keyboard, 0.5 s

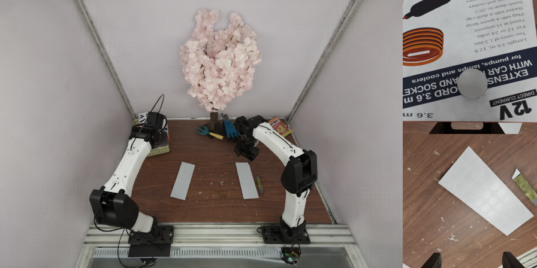R 208 736 441, 2 100 -7, 74 -6 -67, 59. L -227 645 490, -14 84 53, 98 3 21, 39. Camera 887, -2 77 64, 100 2 0

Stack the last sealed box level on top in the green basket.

L> a51 f4 w51 q3 x3
